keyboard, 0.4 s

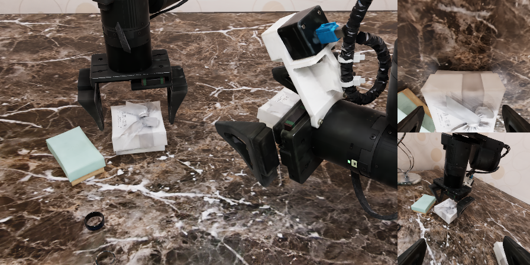R 60 256 351, -68 18 71, 68 -21 70, 95. L -91 356 452, -1 100 -4, 99 2 17, 94. Camera 397, 0 65 76, 100 1 0

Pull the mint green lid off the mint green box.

L> a20 r37 s14 e23
